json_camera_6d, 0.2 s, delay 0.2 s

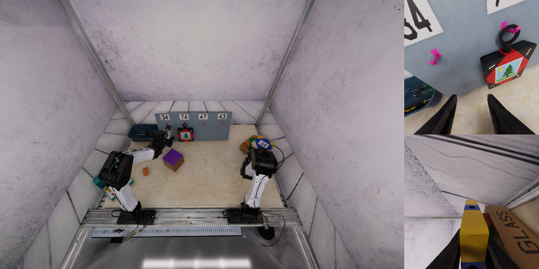R 434 118 934, 78 -44 43, -2 68 73, 31. L -240 12 983, 16 -37 92, 94 34 -2, 50. Camera 893, 0 -66 -75
{"right": {"position": [0.434, 0.118, 0.934], "rotation": [0.621, 0.583, -0.524, -0.021, 0.680, 0.733], "gripper": 0.031}, "left": {"position": [-0.240, 0.012, 0.983], "rotation": [0.303, -0.865, -0.401, 0.940, 0.341, -0.023], "gripper": 0.050}}

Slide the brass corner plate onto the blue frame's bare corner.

{"right": {"position": [0.434, 0.118, 0.934], "rotation": [0.621, 0.583, -0.524, -0.022, 0.681, 0.732], "gripper": 0.000}, "left": {"position": [-0.333, 0.091, 1.008], "rotation": [0.535, -0.845, -0.016, 0.800, 0.513, -0.311], "gripper": 0.050}}
